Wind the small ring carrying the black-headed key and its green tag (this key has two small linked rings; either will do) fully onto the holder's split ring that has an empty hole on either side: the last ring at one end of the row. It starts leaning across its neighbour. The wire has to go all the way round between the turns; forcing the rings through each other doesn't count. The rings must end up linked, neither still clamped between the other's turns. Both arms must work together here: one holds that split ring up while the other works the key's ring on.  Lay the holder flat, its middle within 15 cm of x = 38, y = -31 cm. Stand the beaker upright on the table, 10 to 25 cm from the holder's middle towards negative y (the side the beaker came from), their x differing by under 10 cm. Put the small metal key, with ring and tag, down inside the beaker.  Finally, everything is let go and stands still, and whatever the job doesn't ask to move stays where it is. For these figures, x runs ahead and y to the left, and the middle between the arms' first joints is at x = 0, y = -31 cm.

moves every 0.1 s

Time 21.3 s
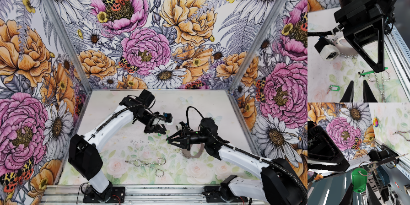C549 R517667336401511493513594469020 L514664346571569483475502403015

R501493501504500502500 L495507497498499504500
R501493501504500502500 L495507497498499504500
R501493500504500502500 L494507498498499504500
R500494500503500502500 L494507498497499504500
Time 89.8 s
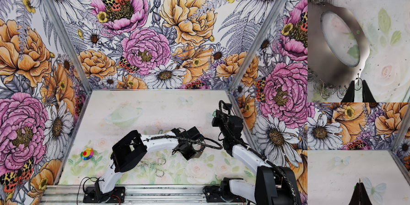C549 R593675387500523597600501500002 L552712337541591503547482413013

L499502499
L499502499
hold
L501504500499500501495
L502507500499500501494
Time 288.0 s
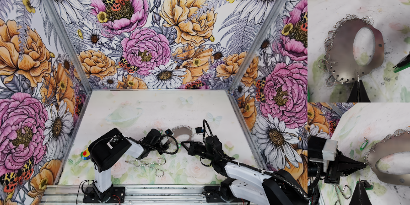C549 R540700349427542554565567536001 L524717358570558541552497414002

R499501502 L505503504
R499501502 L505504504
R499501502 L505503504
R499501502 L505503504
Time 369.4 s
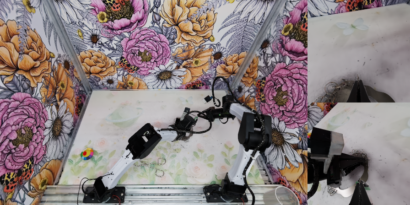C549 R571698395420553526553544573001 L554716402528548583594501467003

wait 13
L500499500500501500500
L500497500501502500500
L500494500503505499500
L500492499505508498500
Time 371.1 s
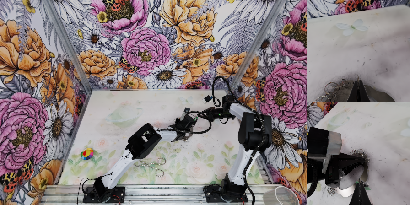C549 R571698395420553526553544573001 L554715401530547583594500466003

L502488497507511497500
L502484499508513497500
R496500500501501499499 L502479501510515495500
R492500500502503497499 L501476502512517494500
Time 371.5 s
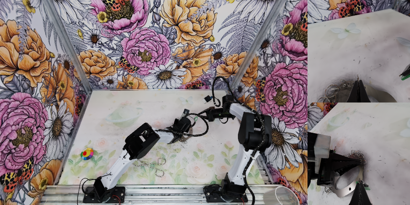C549 R571698396420553527553544573001 L553713399541542581589500455003

R489501499503504496499 L501474501513517493500
R487499497504505494499 L503474500513518493500
R488493500506506493499 L505474498512518493500
R490490503508507493499 L505474497512518492500
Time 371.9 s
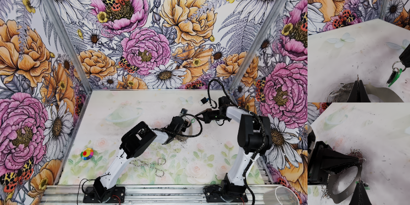C549 R566700394423556529557541571001 L552708399554532578582499443002

R491492504508507493499 L504475497511516493500
R491494504507507493499 L504477497510515493500
R492495504506507493499 L504481498508512495500
R493494504506507494499 L504485498507509496500
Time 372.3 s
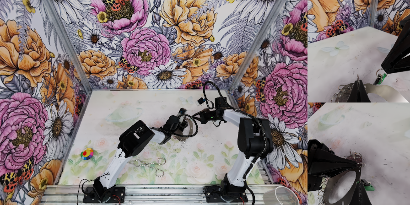C549 R562700394427559535562535570001 L552704398565524572575498434002

R495493503506507495499 L503488499505506497500
R496493503506506495499 L501490500504505498500
R495493502506506494499 L500492501504503498500
R495493502506506495499 L500492502504502499500
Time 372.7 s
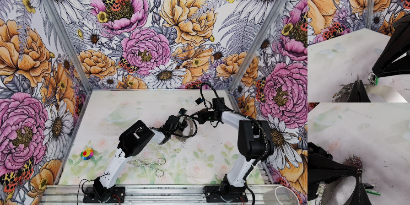C549 R560700394431561539566531569001 L553703397567522571573498431002

R497494501505505496499 L499493503503502499500
R500494501504504497499 L499493503503502499500
R502494501503503498499 L499493503503502499500
R502494500503502498499 L499493503503502499500
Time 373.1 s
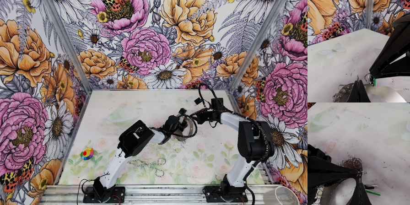C549 R559700395433562541568529568001 L553703397568522570572498431002

R501494500503502498499 L499493503503501499500
R501494500503502498499 L499493503503501499500
R501493499503501499499 L499493503503501499500
R501493499504501499499 L499493503503501499500
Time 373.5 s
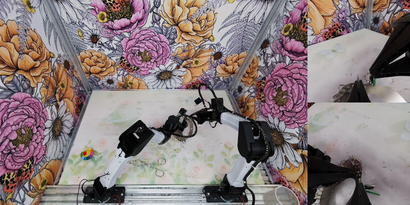C549 R559700395433562542568528567001 L553703397568522570572499431002

R501493499504501499499 L499493503503501499500
R501493499503501499499 L499494503503501499500
R501494498503501499499 L499495503
R501494498503501499499 L500495502
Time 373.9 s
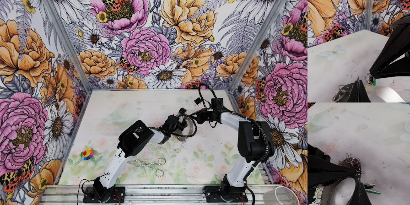C549 R559700395433561542568528568001 L553702397568520570572499430002

R501494498 L500496501
R501494497 L500497501
R501494497 L500497501
R501494497 L500497501
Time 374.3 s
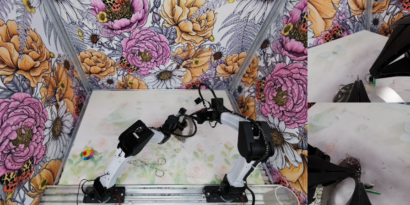C549 R559700395433561542568528568001 L553702397568520570572500430002

R501495497 L500498501
R501495497 L500498501
R501495498 L500498501
R501497499
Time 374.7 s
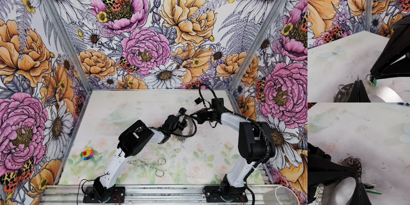C549 R559699395433561543568527568001 L553702397569519570572500430002

R500497499
R501497499
R501497499
R501497499
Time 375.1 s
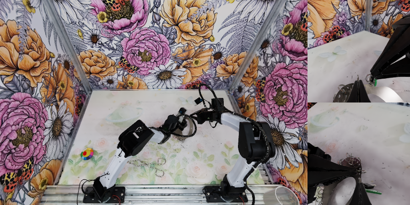C549 R559699395433561543568527568001 L553702397569519570572500430002

R500497499
R501497499
R500497499
R500498499
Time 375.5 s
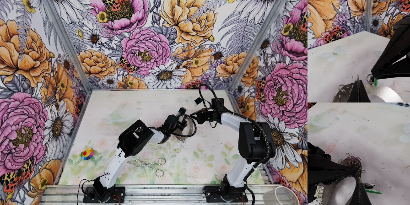C549 R560699395434561543569526568001 L553701397569519570572500430002

R500498499
R500498499
R500498499
R500498499
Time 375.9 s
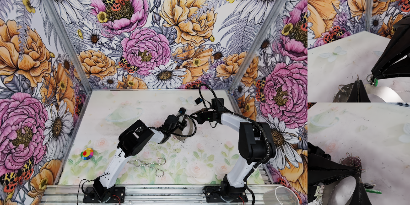C549 R560699395434561544569526568001 L553701397569519570572500430002

hold
hold
hold
hold
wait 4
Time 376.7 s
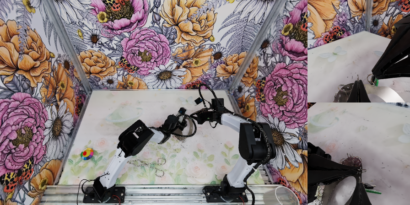C549 R560698395434561544569526568001 L553701398569519570572500430002

hold
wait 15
R500500501500497500499
R499500503501494501499
R498500505501491502499
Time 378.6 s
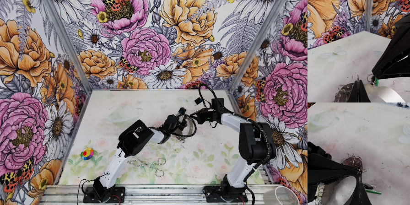C549 R559698395434561544568524569001 L553701398569519570572500430002

R497500506501488503499
R496503506500487503499
R498506504500487503499
R499506502499490503499
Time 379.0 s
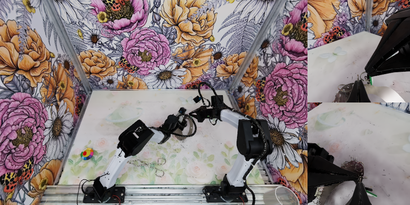C549 R558697397429559538560523577001 L553701398569519570572500430002

R500506500498493503499
R501505499498496502499
R501505500498497502499
R502505502498498502499
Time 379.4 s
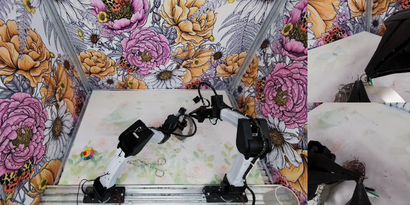C549 R557697396427559536557523579001 L553701398569519570572500430002

R502504502498498502499
R502504502498499502499
R502504502498499502499
R502504502498499502499
R502505502497499502499
R502505502497499502499
R502504502498499502499
R502504502498499502499
R502504502498499502499
R502504502498499502499
R502504502498499502499
R502504502498499502499
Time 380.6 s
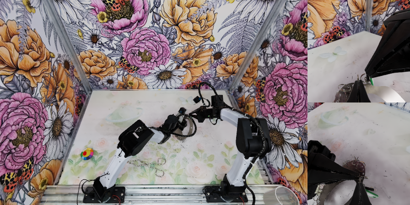C549 R558698397427558535557524579001 L553701398569519570572500430002

R501503502
hold
hold
hold
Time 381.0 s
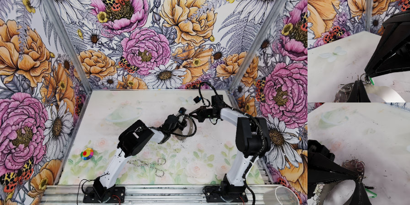C549 R558698397426558534556525579001 L553701398569519570572500430002

hold
hold
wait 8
R500501501
R501501502
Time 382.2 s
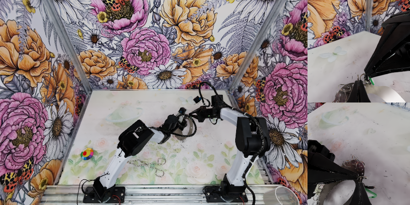C549 R558698397426558534556525579001 L553701398569519570572500430002

R501501503
R501500502
hold
hold
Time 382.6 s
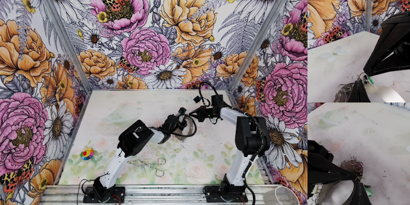C549 R558699398426558534556525579001 L553701398569519570572500430002

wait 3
L500500499
L501500499
L502500498
L502500497
R500500500 L502500497
R500500501 L502500497
R501501501 L502500498
R502501502 L502500498
R502502502
R502502502
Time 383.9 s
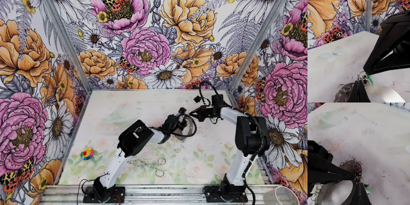C549 R559699398426558534556525579001 L553701398569519570572500430002

R501502501
R501501501
R501501501
R501501501
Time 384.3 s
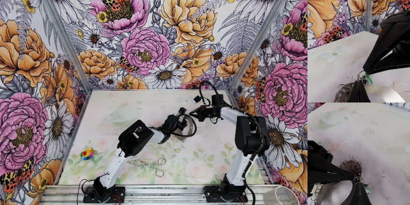C549 R559698398426558534556525579001 L553701398569519570572500430002

R501502501
R501502500
R501502500
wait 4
L500500499500501500500
L501500498
R501502501 L501500498
R502502502 L502500498
R503502502 L502500498
R503502503 L502500498
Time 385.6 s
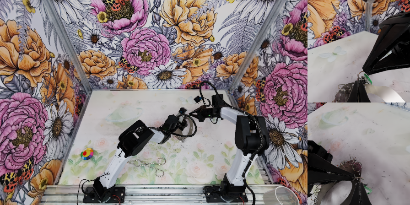C549 R559699398425557533555526579001 L553701397568519570572500430002

R504502504 L502500498
R504503504 L502500498
R505503505 L502500498
R505503505 L501500498
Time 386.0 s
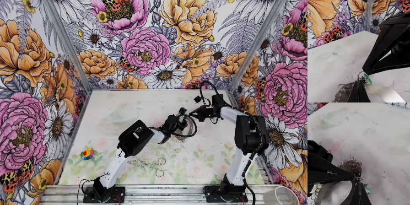C549 R559699398424556532554527580001 L553701397568519571572500430002

R506504506 L501499498
R506504506501502498499
R506504506501502497499
R506503506501502497499 L501499498
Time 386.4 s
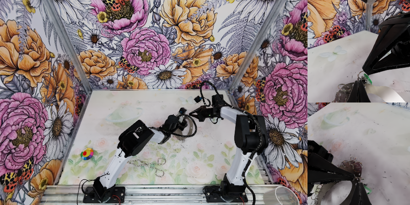C549 R559699398423556532553528580001 L553702397568520571572500431002

R506503506501502497499 L501499499
R507503506501502497499 L501499499
R507503506501502497499 L501499499
R506503506501503497499 L501499499
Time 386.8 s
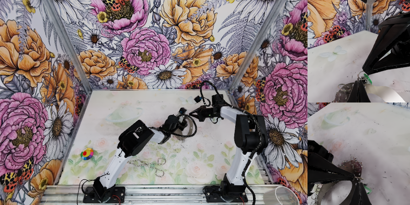C549 R559699399423556531553528580001 L553702397568520571572500431002

R506503506501503497499 L501499499
R506503506501503497499 L501499499
R506503506501503497499 L501499499
R506503506501503497499 L501499499
R506503506501503497499 L501499499
R506503506501503497499 L501499499
R506503506501503497499 L501499499
R505502505502502497499 L501499499
R505502505502502497499 L501499499
R505502505502502497499 L501499499
R505502505502502497499
